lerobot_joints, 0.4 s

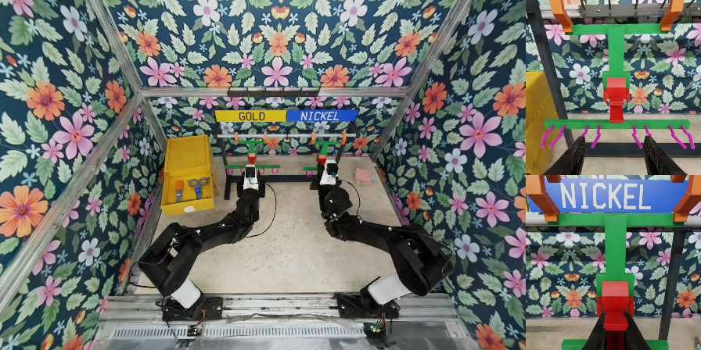R joints 29 88 40 60 30 -5, 424 -167 281, 99 -2 17, -3 -100 1, 16. L joints -40 92 46 45 -40 0, 413 104 246, 100 1 -1, 1 -100 -2, 50. Camera -117 68 886, 63 -1 -77, -1 -100 0
{"right_j1.pos": 28.9, "right_j2.pos": 88.5, "right_j3.pos": 39.9, "right_j4.pos": 60.4, "right_j5.pos": 29.8, "right_j6.pos": -5.5, "right_grip.pos": 18, "left_j1.pos": -40.2, "left_j2.pos": 91.6, "left_j3.pos": 46.1, "left_j4.pos": 45.1, "left_j5.pos": -40.5, "left_j6.pos": 0.5, "left_grip.pos": 56}

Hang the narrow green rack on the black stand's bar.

{"right_j1.pos": 28.1, "right_j2.pos": 91.4, "right_j3.pos": 41.0, "right_j4.pos": 61.0, "right_j5.pos": 27.6, "right_j6.pos": -4.9, "right_grip.pos": 1, "left_j1.pos": -40.2, "left_j2.pos": 91.6, "left_j3.pos": 46.1, "left_j4.pos": 45.1, "left_j5.pos": -40.5, "left_j6.pos": 0.5, "left_grip.pos": 57}
